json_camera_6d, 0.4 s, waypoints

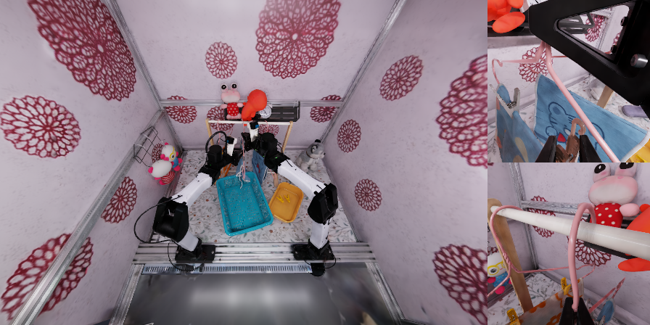R -1 -149 768, -63 -58 51, 78 -46 43, 4. L -13 -63 802, 71 -43 55, 70 43 -57, 22. Camera 891, 0 -63 -77
{"right": {"position": [-0.001, -0.149, 0.768], "rotation": [0.018, -0.671, -0.741, 0.778, -0.456, 0.432], "gripper": 0.004}, "left": {"position": [-0.013, -0.063, 0.802], "rotation": [-0.007, -0.790, -0.613, 0.701, 0.434, -0.567], "gripper": 0.022}}

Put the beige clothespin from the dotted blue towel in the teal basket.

{"right": {"position": [-0.003, -0.147, 0.768], "rotation": [0.014, -0.669, -0.743, 0.770, -0.467, 0.435], "gripper": 0.000}, "left": {"position": [-0.027, -0.055, 0.792], "rotation": [-0.007, -0.788, -0.616, 0.702, 0.435, -0.564], "gripper": 0.021}}
